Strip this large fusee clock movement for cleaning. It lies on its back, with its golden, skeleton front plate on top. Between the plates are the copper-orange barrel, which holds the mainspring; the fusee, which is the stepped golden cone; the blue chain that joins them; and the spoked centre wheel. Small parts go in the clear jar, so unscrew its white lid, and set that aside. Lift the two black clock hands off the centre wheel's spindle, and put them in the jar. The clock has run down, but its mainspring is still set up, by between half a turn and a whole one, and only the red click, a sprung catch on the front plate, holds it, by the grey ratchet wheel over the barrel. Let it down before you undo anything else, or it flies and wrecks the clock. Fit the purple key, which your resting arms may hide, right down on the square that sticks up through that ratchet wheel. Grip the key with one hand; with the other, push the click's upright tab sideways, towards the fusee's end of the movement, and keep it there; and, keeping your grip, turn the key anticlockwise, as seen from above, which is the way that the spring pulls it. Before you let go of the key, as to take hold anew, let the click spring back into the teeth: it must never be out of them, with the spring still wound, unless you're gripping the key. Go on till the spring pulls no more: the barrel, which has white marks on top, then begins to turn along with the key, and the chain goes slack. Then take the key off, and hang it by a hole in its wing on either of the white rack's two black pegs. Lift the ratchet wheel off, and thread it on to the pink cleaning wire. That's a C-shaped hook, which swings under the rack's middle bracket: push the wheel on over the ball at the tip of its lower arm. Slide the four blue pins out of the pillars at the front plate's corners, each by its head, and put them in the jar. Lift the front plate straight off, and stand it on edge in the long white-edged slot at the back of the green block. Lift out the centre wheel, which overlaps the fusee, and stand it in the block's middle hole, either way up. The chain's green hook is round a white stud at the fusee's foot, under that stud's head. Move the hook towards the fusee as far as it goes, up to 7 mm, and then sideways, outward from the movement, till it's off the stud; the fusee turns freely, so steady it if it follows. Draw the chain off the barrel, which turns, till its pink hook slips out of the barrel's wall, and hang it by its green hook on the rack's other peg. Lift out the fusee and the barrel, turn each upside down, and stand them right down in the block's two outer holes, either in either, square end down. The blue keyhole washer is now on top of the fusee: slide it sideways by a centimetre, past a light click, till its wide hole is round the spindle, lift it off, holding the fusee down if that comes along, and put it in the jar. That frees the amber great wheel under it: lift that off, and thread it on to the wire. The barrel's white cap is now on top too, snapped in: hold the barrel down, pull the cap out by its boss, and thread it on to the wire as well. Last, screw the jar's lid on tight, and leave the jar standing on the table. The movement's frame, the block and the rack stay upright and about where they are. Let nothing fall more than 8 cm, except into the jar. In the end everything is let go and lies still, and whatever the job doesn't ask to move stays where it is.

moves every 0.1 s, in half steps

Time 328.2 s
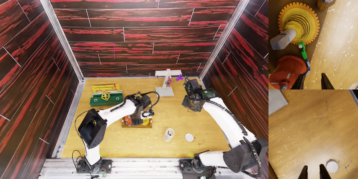C551 R586671354521590538588500452020 L503700340501600504525504403024

L507510486493506496500
L508510484493504496500
L506510483492504498500
L506510483492504498500
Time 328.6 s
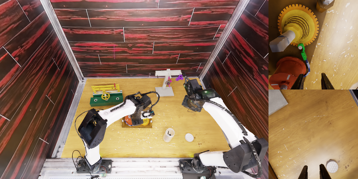C551 R586671354521590538588500452020 L503700340502600504524503403024

L506510485492504498500
L503508490494502499500
L501504494
hold
